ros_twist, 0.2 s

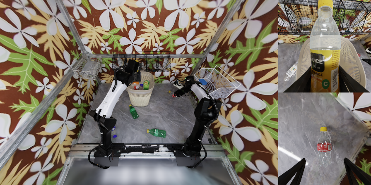R 503 -353 109, 40 12 -91, 58 -80 15, 94. L 468 90 358, 77 -15 -62, -11 -99 11, 54. Camera -48 64 797, 63 0 -78, 0 -100 0

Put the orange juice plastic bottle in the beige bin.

right_twist: {linear: {x: 0.001, y: 0.001, z: -0.012}, angular: {x: 0.00, y: 0.02, z: 0.01}}
right_gripper: {position: 0.094}
left_twist: {linear: {x: 0.000, y: -0.002, z: 0.001}, angular: {x: 0.00, y: 0.00, z: 0.00}}
left_gripper: {position: 0.019}
